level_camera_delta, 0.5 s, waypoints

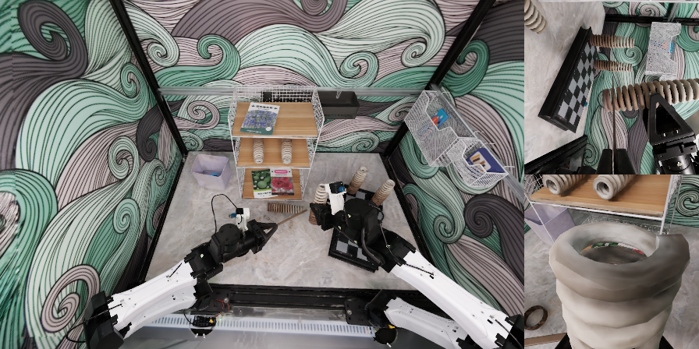R 177 628 363, -42 43 80, 90 15 40, 47. L 24 663 297, 82 23 52, 17 -97 15, 3. Camera 897, -2 79 62, 100 2 0

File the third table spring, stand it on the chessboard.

R498448506518502514474 L517494494506507495497
